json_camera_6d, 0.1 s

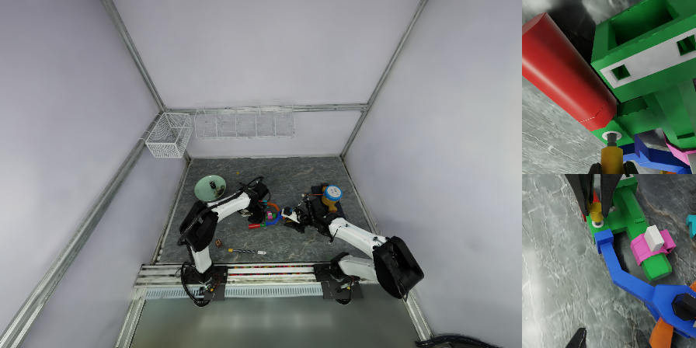R 132 247 833, -73 27 63, 24 -76 60, 28. L 8 250 860, 32 69 65, 37 -72 59, 13. Camera 889, -1 -62 -78
{"right": {"position": [0.132, 0.247, 0.833], "rotation": [-0.643, -0.587, -0.492, 0.236, -0.763, 0.602], "gripper": 0.028}, "left": {"position": [0.008, 0.250, 0.860], "rotation": [-0.873, -0.046, 0.486, 0.365, -0.721, 0.588], "gripper": 0.013}}

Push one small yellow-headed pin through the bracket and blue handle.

{"right": {"position": [0.132, 0.248, 0.834], "rotation": [-0.643, -0.587, -0.491, 0.236, -0.762, 0.603], "gripper": 0.030}, "left": {"position": [0.008, 0.251, 0.860], "rotation": [-0.870, -0.041, 0.492, 0.366, -0.723, 0.586], "gripper": 0.025}}
